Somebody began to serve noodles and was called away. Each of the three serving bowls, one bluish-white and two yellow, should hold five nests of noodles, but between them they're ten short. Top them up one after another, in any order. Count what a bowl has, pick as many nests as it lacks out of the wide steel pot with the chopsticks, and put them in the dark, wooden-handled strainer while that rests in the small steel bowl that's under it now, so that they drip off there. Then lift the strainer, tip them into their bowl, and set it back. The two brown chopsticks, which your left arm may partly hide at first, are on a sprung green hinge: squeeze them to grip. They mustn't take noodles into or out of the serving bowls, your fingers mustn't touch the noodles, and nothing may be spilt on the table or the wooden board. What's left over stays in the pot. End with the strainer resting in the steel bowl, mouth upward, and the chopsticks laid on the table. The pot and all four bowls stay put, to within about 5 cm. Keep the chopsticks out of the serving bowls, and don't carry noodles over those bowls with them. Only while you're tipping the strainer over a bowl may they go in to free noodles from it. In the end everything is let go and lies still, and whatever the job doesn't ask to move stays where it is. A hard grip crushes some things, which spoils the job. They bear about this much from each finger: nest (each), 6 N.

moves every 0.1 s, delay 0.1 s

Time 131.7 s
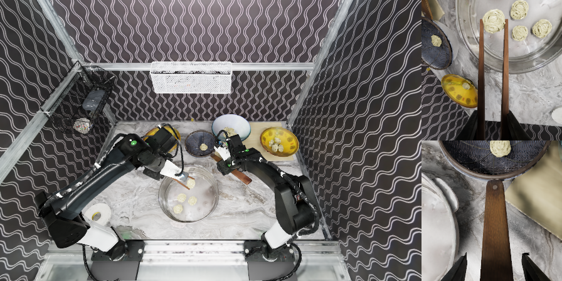C551 R515697368470588538580501560061 L453662345504594533461532414032

L505506524497472489500
L506506524497472489500
L509504526497472488500
L509504526497472488500
L510505526497472488500
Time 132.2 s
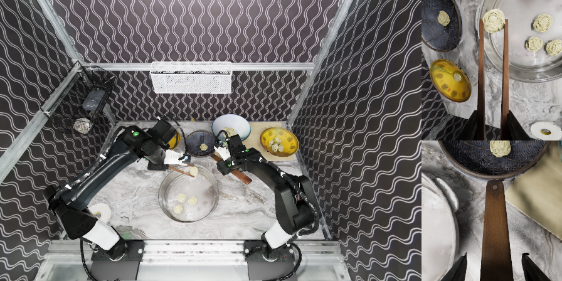C551 R515697368470588538580501560061 L453662352505595532495532405032

L511506527497472489500
L513508534497472489500
L513510541497471489500
L513514547497472489500
L512517549498474490500
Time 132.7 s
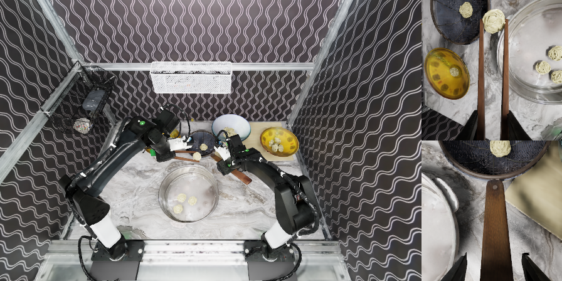C551 R515697368470588538580501560061 L456662363507595531530528409032

L511516540498480492500
L511522538497482494500
L511528539497483495500
L510529535496485496500
L507536531495487498500
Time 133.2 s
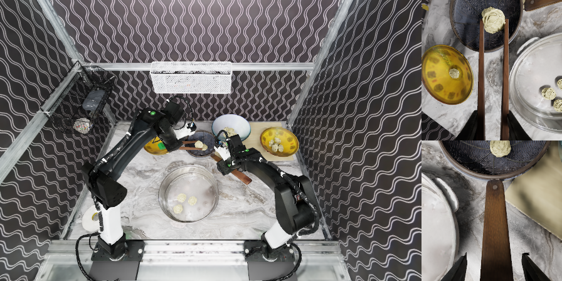C551 R515697368470588538580501560061 L460667377507595530553522418032

L507539528494489499500
L506534522495492500500
L505528518496494501500
L503520511498496501514
L501513509499497500506
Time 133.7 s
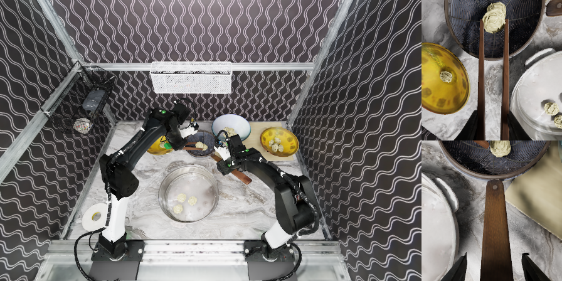C551 R515697368470588538580501560061 L462677383504597524560517422035

L501510508
L501511507500498500494
L501511507
L500511507
L500511507
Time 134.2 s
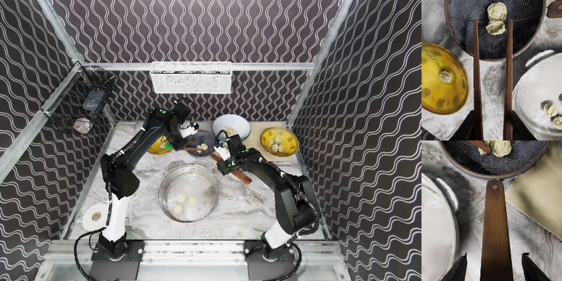C551 R515697368470588538580501560061 L462677384505597524561516423039

L500505502
L500499496501500500500
L499482483503501498500
L498467471505502497500
L496456461506502495500
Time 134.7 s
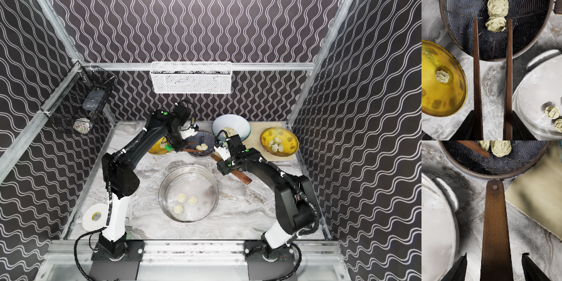C551 R515697368470588538580501560061 L461680383503598522562515423039

L498452456506502494500
L499463457503502495500
L498478456499502497500
L496490453495501498500
L494494448493501499500
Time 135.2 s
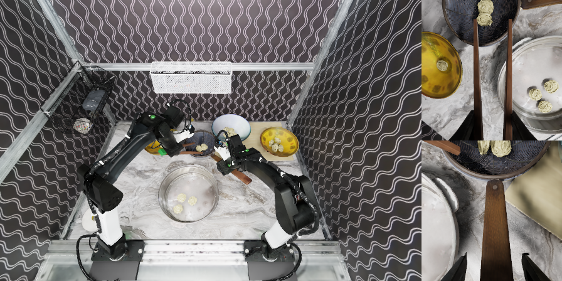C551 R515697368470588538580501560061 L460668369508596526562515423039

L494493446494501499500
L494492446494502499500
L494494451495502499500
L494500452494503501500
L493506452493504503500
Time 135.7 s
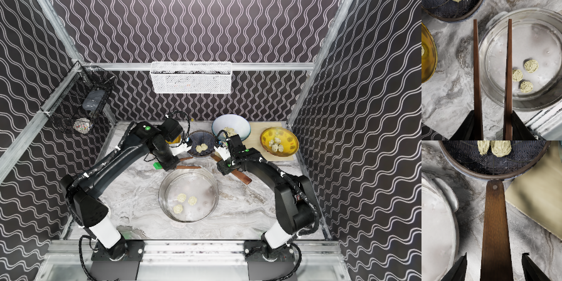C551 R515697368470588538580501560061 L458668351509598517560509421039

L493506457494505503500
L493508457494507503500
L492509457494508504500
L494507462495508504500
L495508464495508504500
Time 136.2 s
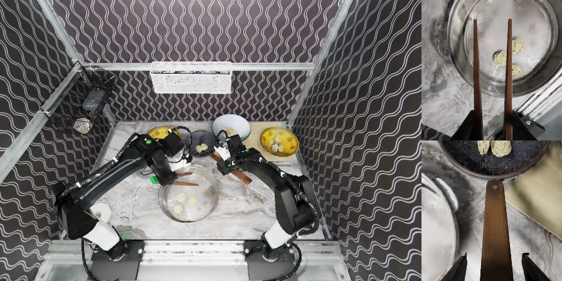C551 R515697368470588538580501560061 L456674336504600509554505416039

L495509467496508504500
L493510467495507504500
L496509474496506504500
L498508482496504504500
L498508486496503504500
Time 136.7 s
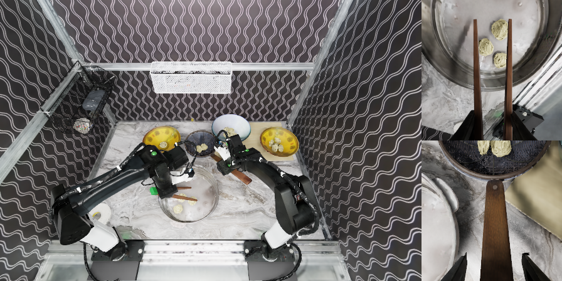C551 R515697368470588538580501560061 L456679326499600503546503411039

L499508491496502504500
L499510493496502505500
L500510495495502505500
L500509496496502505500
L500505496497501503500
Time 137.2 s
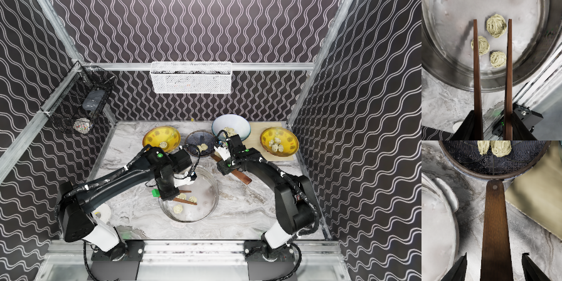C551 R515697368470588538580501560061 L457682325495600499544501410039

L500503496498501502500
L500502497498501502500
L500502496498501502500
L500501496498502502500
L500498496
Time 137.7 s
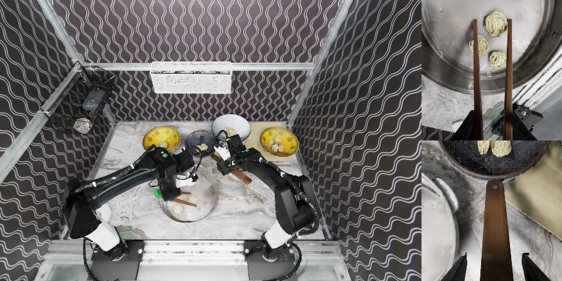C551 R515697368470588538580501560061 L457685325492600497545501410039

L500497496
L499497496
L500497496
L499497496
L499498497
L498498497
L498498498
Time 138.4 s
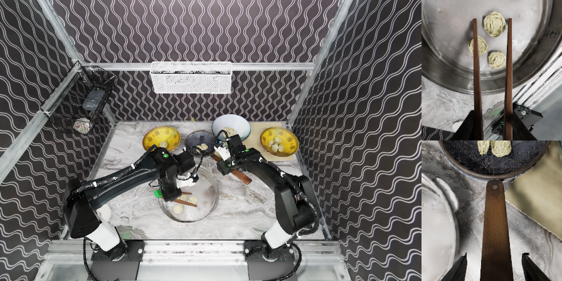C551 R515697368470588538580501560061 L458685325492600497544501410039

L498499498
hold
hold
hold
L500500500500500500489
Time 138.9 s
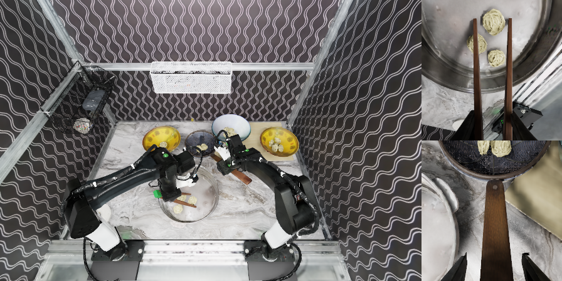C551 R515697368470588538580501560061 L457684324491600496543500410039

L500500500500500500489
L500500500500500500493
hold
hold
hold
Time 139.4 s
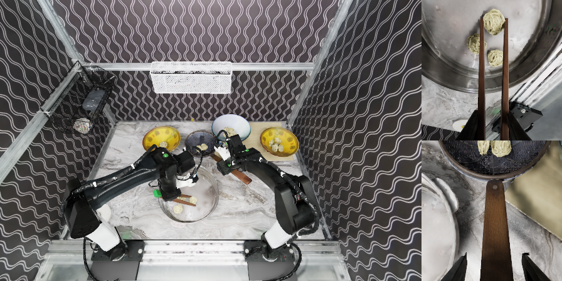C551 R515697368470588538580501560061 L457684324491600496543500410032

L498495499501500498506
L496491497503500496500
L493480498506498493500
L490471500509497490500
L491468512511494488500
L493470523511491489500
L498474536510489490500
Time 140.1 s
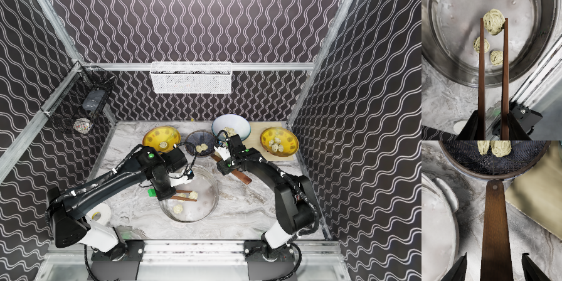C551 R515697368470588538580501560061 L455676325501600504545503411032

L504475543510489490500
L506482534509492492500
L508488536507493493500
L510491540507493494500
L510491541507493494500
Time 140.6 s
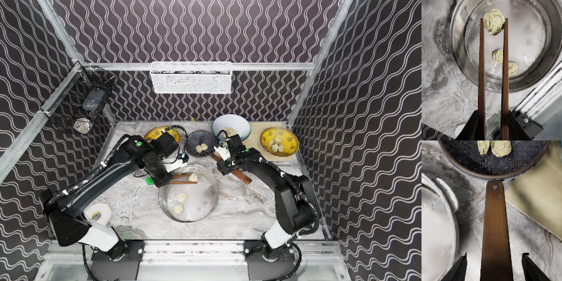C551 R515697368470588538580501560061 L455669336509599513556505418032

L512492545508493494500
L512493547508493494500
L512494546508494494500
L511496549508494494500
L511497550508494495500
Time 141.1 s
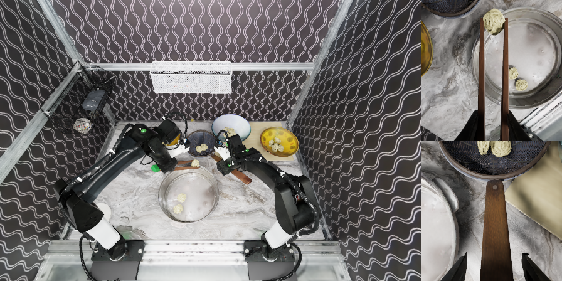C551 R515697368470588538580501560061 L457667350511598518564507423032

L511497550508494495500
L511500553508494495500
L510502553507494495500
L509502552507494496500
L509508551506494497500
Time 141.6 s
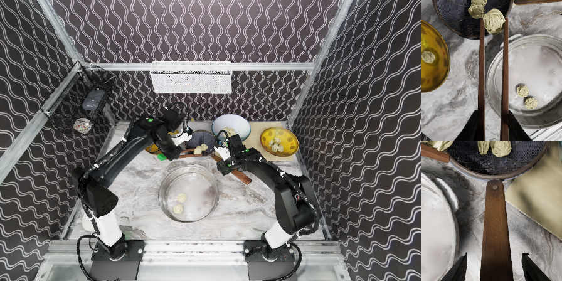C551 R515697368470588538580501560061 L460669366512597522569508428032

L509514549505495497500
L507515545504495498500
L506520542502495499500
L506523540502495499500
L504520530501496500500
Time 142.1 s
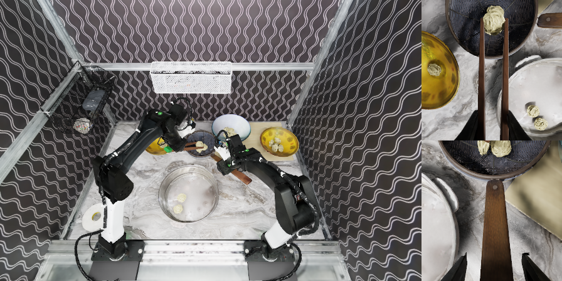C551 R515697368470588538580501560061 L463676380511597523572508431032

L502516521501497500500
L501508514502498499514
L499505510502498500506
L499505510
L499505510502498499495
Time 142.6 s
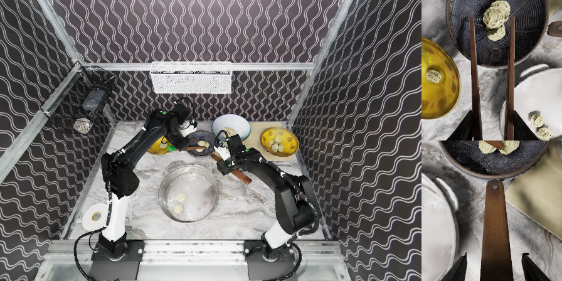C551 R515697368470588538580501560061 L464679385511597522573508432041

L499505510
L499505510
L499505509
L499499501
L499493494501500499500
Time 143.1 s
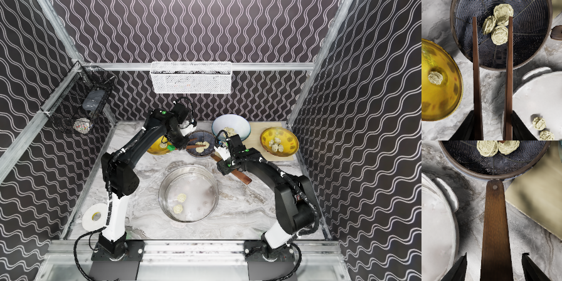C551 R515697368470588538580501560061 L464680386511597524574508433040

L497479478502501499500
L495464465504501498500
L493454456505500496500
L493450454505499495500
L493460454503498496500
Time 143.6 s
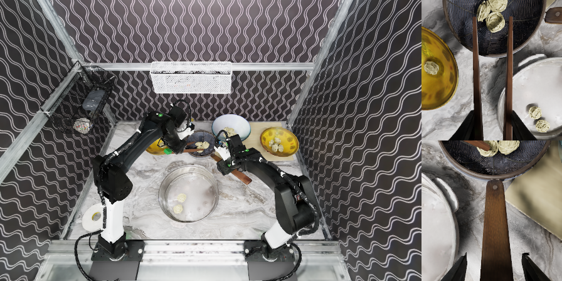C551 R515697368470588538580501560061 L461676378511597523573507433040

L491476453498497498500
L489487450494496500500
L488490448493496500500
L487490446493496500500
L487490445494497500500
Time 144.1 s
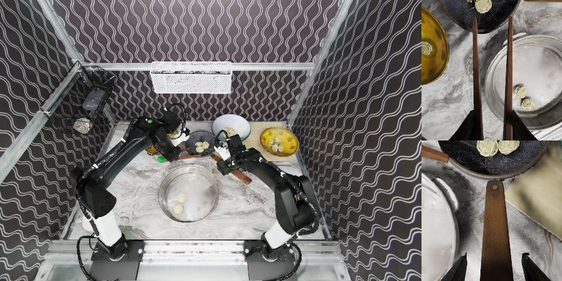C551 R515697368470588538580501560061 L458670362511597520575505434040

L487491447494497500500
L486496448494498501500
L485500449493499502500
L486502452493500502500
L485505453494502503500
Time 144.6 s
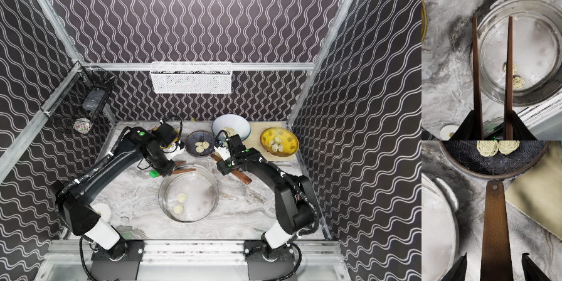C551 R515697368470588538580501560061 L453670344508599513576502435040

L484509453494503503500
L485508458494504503500
L487509461495504503500
L488509465495504503500
L488510466495504503500
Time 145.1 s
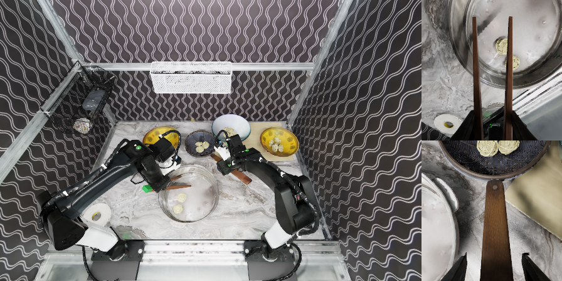C551 R515697368470588538580501560061 L449676330504600505572501431040

L491504476497502502500
L494505481496502503500
L496506484495501503500
L496508485495501504500
L497508489495500505500
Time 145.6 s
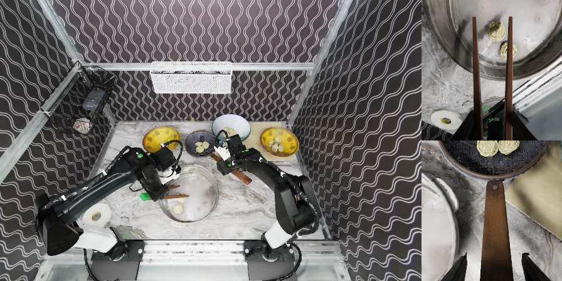C551 R515697368470588538580501560061 L447680324500600501569501428040

L499508493494500505500
L499508495494500505500
L500506496495500504500
L499501495497500502500
L500500496497500502500
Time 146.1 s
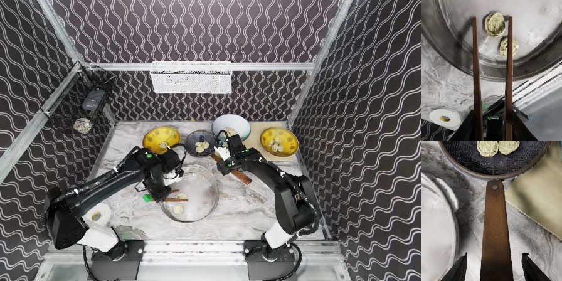C551 R515697368470588538580501560061 L448684324494600495569500427040

L500500497497500502500
L500499497498500502500
L500496496
L500494496
L500494496
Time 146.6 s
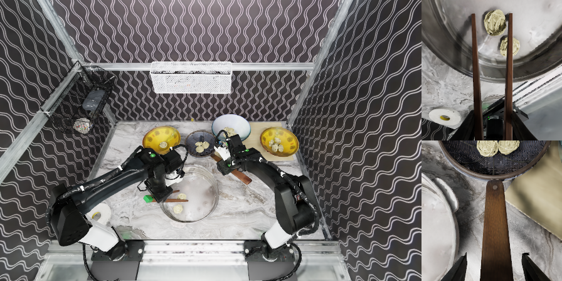C551 R515697368470588538580501560061 L448686324492599493569500427040

L500494496
L500494497
L498495497
L497497497
L497499497
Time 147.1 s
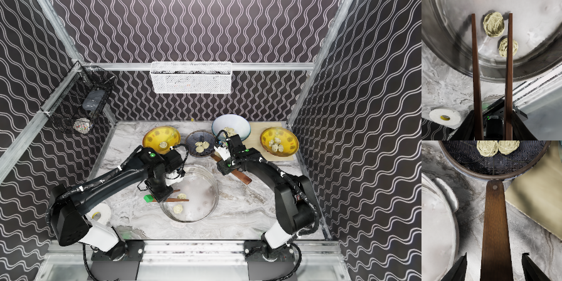C551 R515697368470588538580501560061 L448685324493600494568500427040

L498499498
hold
hold
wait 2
L498500497
L495502494
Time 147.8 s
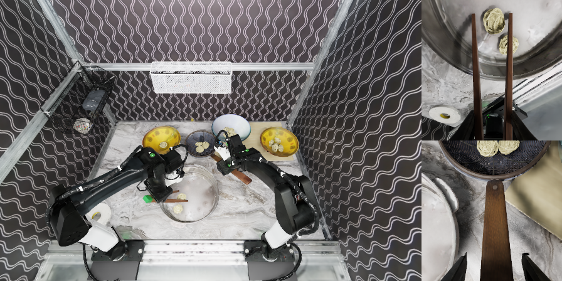C551 R515697368470588538580501560061 L448684323492599493569500427040

L495502495500500500488
L496504495499500501488
L498505498498500501492
L498506498
L498506498
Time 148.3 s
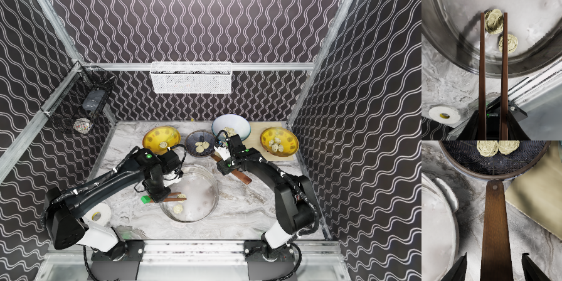C551 R515697368470588538580501560061 L447683322493600494569500427030

L498506498
L496501495500500499507
R500500501 L494496494502500497500
R500500502501501500500 L494484497507499493500
R500499502 L495473502511498489500
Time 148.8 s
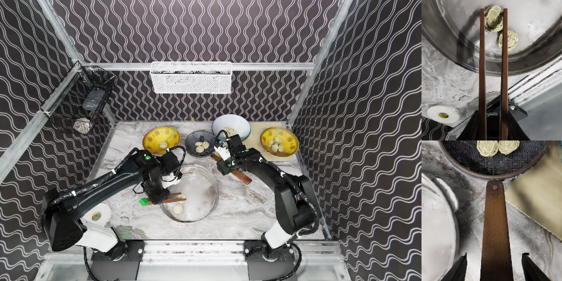C551 R515697368470588538580501560061 L446683321494600494569500427030

R500500502 L502470516512496489500
R501500502 L508470528511494490500
R501500502 L511478529509495493500
L515481534508496494500
L517483538508495494500
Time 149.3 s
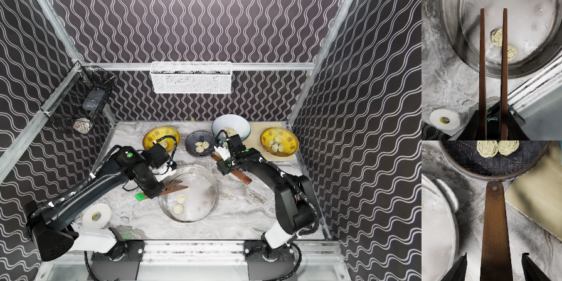C551 R515697369470587538580501560061 L446674325506600506572500431029

L517483541508495494500
L518484544508495494500
L520485546508495494500
L521487547508496494500
L522490549508496494500
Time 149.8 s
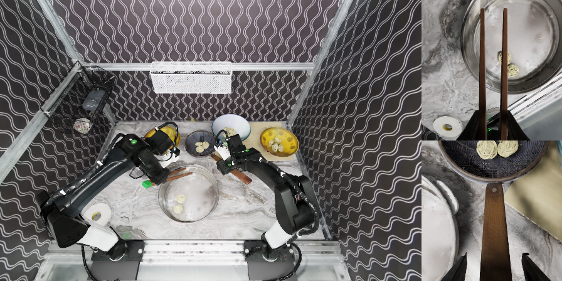C551 R515697369470587539580501560061 L451669338509599511577500436029

L521492550508496494500
L522492551508496494500
L522495553508496495500
L522496554508497495500
L522498554508497495500
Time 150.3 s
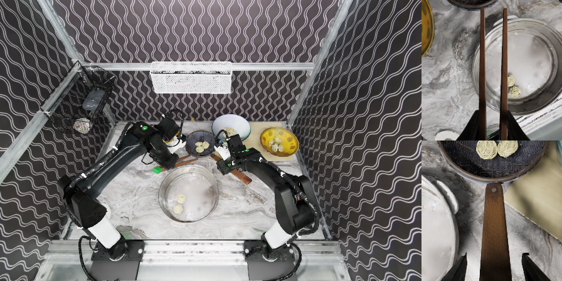C551 R515697369470587539580501560061 L458668354512598516580500440029

L521502554507497496500
L521506553506497497500
L520508550506497497500
L518516546504497498500
L516521543503498499500
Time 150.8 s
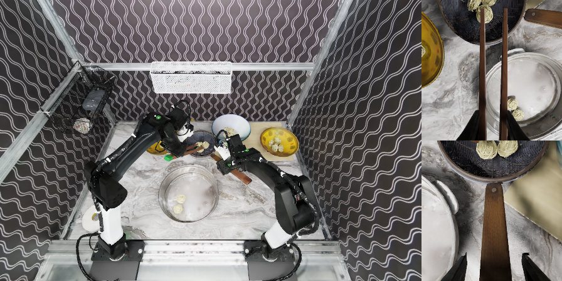C551 R515697369470587539580501560061 L465672370513597519582500443029

L512519534502498499500
L509514526
L505505517503499499514
L505497515505499498508
L505496515505499498500
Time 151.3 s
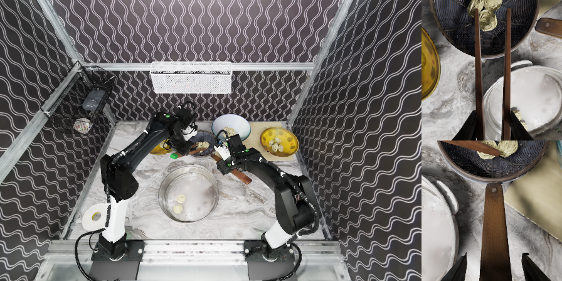C551 R515697369470587539580501560061 L468680376511598516583500444038

L504498514504499498500
L504498513504499498500
L504499513504499499500
L503500511503499499500
L500496506503499499500
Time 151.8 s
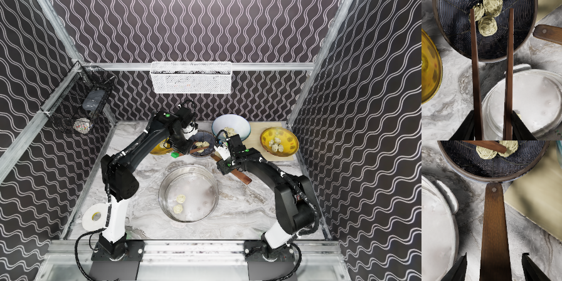C551 R515697369470587539580501560061 L469679378512598518583500444039

L497491499503500498500
L491481487505500497500
L485472476507501496500
L476465469510500494500
L472462471514499491500
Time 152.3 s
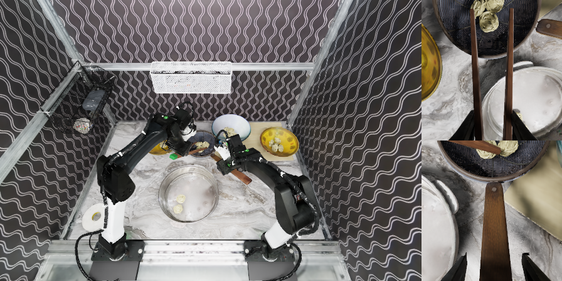C551 R515697369470587539580501560061 L466678375513597519583500444039

L473470476513499491500
L471482480512499492500
L472492482512499492500
L468499479511499493500
L478495485510500494500
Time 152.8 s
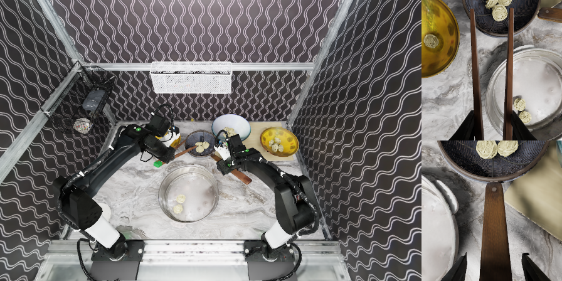C551 R515697369470587539580501560061 L452672364519593531586499449039

R500500500500500500460 L479492487512501493500
R500500500500500500460 L478494487513501492500
R500500500500500500460 L469500480512500493500
R500500500500500500473 L479495486511501494500
R500500500500500500474 L481495488513501495500
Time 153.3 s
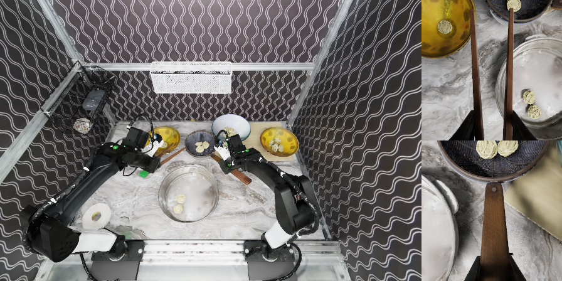C551 R515697369470587539580501560027 L438673356523588541589498455039

R500500500500500500474 L478500488514501495500
L473505485513499496500
L469505488516497497500
L471505492519497498500
L477506496516498499500
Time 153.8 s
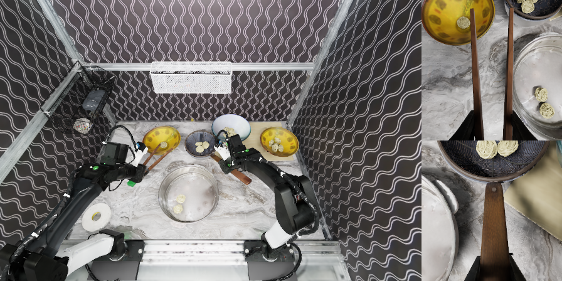C551 R515697369470587539580501560027 L426676350523581554592499461039

L476506498517498500500
L474506502520497501500
L479507501517498501500
R499499500 L478506503519498502500
R499497501501500500490 L475505506521497502500
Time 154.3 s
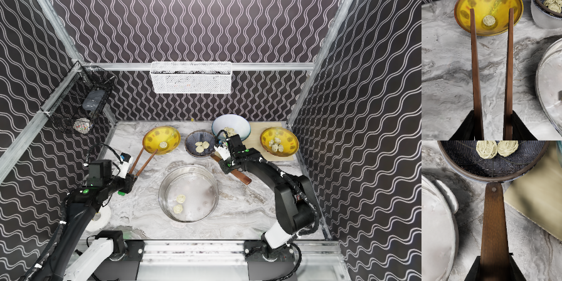C551 R515697369470587539580501560027 L413683347516572568596504473039

R499497501 L479505505518498502500
R499493504502500501490 L477504508518498503500
R498490506503500502490 L476501514519499503500
R498489506504500502490 L481501513516500503500
R496482508505500502490 L480502517514502504500
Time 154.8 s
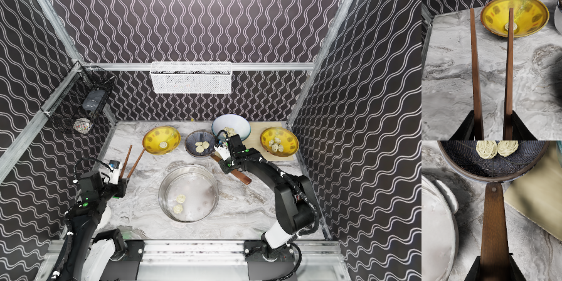C551 R515697369470587539580501560027 L400689347507561579599507486039

R495474510506500503490 L480499524514504505500
R495473510506500503490 L482500522512504504500
R495462511507500503490 L480502525510504505500
R494453512508500504490 L480498529511506506500
R494450513509500504490 L481495528511506507500
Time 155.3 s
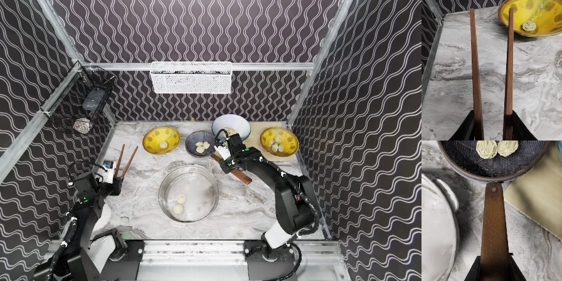C551 R515696368471588537580501560027 L391696354505558581599507489039

R493445514510500505490 L478493530511505507500
R492441514511499506490 L476486534513505509500
R492443514511499506490 L477484533513505508500
R492447514512499506490 L478489533510505507500
R493451512512499506490 L481493532509505506500
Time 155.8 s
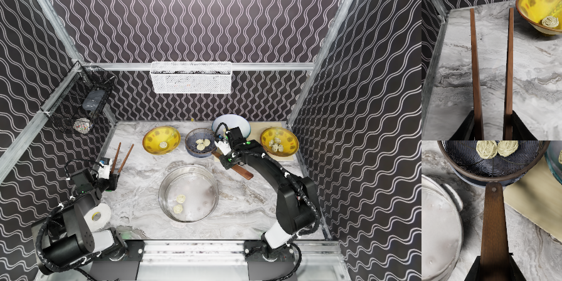C551 R515688369473589536580501559027 L381702362504558581599508489039

R493457511511499506490 L487492526508505506500
R493459512512499506490 L491496522506505504500
R492459514513499507490 L494497520504505503500
R492459515513499507490 L494500521503505502500
R492459516514499507490 L497498515503505502500
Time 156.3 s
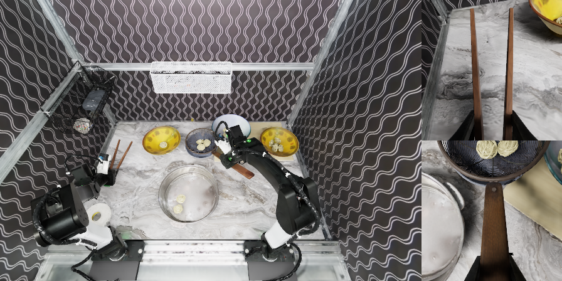C551 R516686368473590534580501559027 L376706370505559581599508488039

R491459516514499507490 L499497512503505502500
R491463514513499507490 L500496512504505502500
R493472512510500506490 L500497512503504502500
R494486509506499504490 L501498511503504502500
R496499504 L501497511503504502500
